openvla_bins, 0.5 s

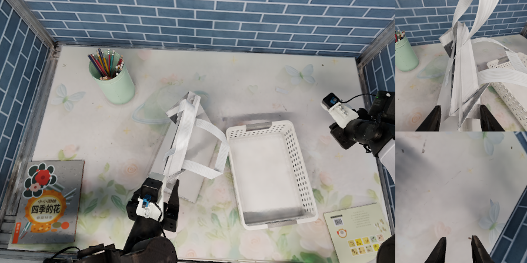R 420 -21 759, 3 -17 99, 75 -64 -13, 30. L -71 115 566, 24 -71 66, 97 24 -9, 46. Camera 796, 1 -34 -94

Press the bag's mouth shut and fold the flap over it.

95 144 103 150 105 173 87 128 128 128 128 128 129 70
